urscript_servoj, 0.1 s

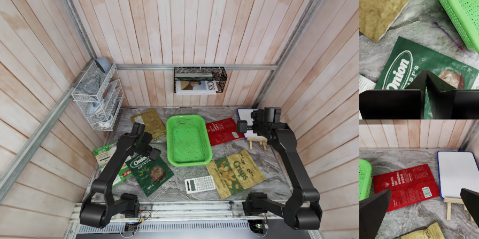R joints -1 69 75 -46 1 -1, 347 -310 290, 76 -2 -65, -1 -100 1, 86. L joints -11 72 59 -57 6 15, 266 238 148, 32 -17 -93, -45 -90 1, 0. Camera -119 68 896, 64 -1 -77, -1 -100 0
servoj([-0.0113, 1.2102, 1.3039, -0.7995, 0.0127, -0.0100]) # right
rq_move(0) # right
servoj([-0.1837, 1.2626, 1.0365, -0.9944, 0.1058, 0.2583]) # left
rq_move(255) # left

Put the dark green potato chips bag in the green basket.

servoj([-0.1803, 1.2622, 1.0293, -0.9855, 0.0930, 0.2420]) # left
